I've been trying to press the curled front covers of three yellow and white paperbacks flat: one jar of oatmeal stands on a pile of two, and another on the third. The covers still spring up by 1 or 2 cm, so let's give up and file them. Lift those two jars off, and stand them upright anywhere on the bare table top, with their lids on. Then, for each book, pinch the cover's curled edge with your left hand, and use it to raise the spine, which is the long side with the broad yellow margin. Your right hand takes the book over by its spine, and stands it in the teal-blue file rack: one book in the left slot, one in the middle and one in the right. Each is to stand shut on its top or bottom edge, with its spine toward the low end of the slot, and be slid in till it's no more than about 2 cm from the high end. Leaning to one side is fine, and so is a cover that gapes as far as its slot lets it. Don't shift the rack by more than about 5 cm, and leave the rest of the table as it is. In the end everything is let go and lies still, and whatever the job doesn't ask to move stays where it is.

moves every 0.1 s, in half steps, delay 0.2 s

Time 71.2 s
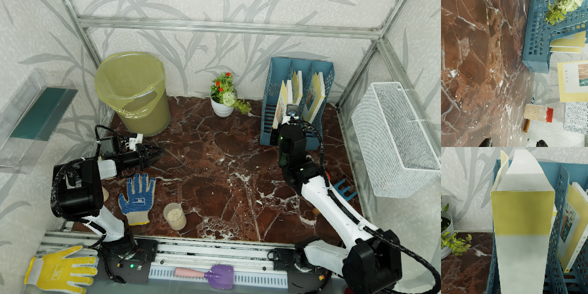C557 R556662382515524596599492486017 L445709377585528544526404511028

R495428490527496510490
R494452498518498507490
R494472502510498503490
R496486502
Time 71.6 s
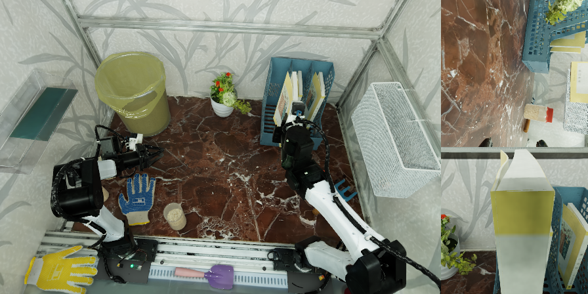C557 R557653380514513598599498486017 L445709377585528544526404511028

R498492502
R498494502
R500496502
R500496502
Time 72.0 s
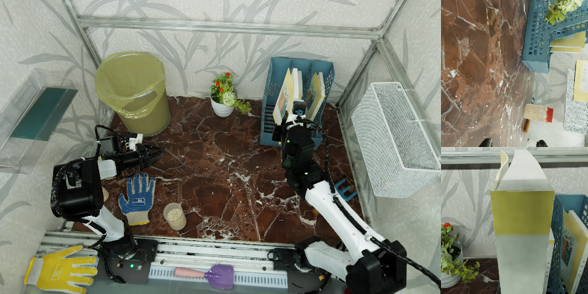C557 R556651380513510599599499487017 L445709377585528544526404511028

R500496502
hold
hold
R500504502
R500506502
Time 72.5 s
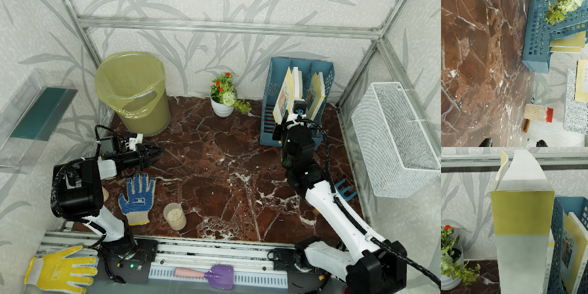C557 R556650380513509599599499487017 L445709377585528544526404511028

R500506502
R500506502
R504502532506500502490
R508498560512500503490
R507492578518500505490
R509496582516498503490
R507496578516498503490
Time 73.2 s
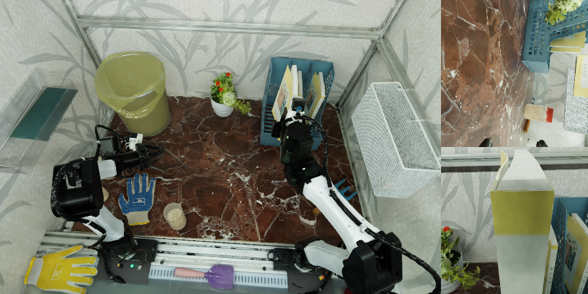C557 R557652385514509599599500486017 L445709377585528544526404511028

R505498578514496503490
R501494552512496501490
R503500552510496501490
R506502558508496501490
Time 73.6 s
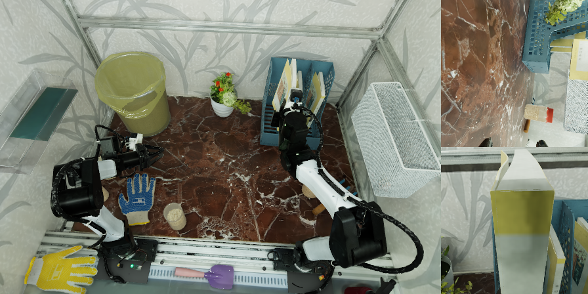C557 R558657399515507599599500485017 L445709377585528544526404511028

R509508576508498501490
R508508556506498500490
R505518552506498500490
R504518556508498499490
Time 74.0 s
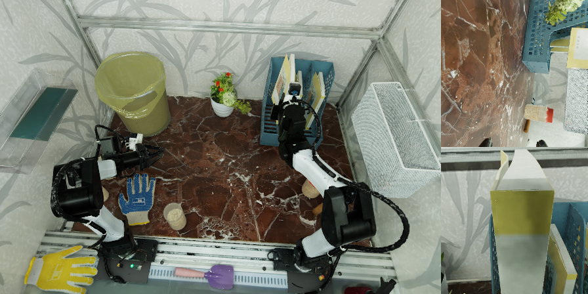C557 R560660409514506599599501486017 L445709377585528544526404511028

R506514566510498501490
R508530566510498501490
R508540560508498501490
R505532546510498501490
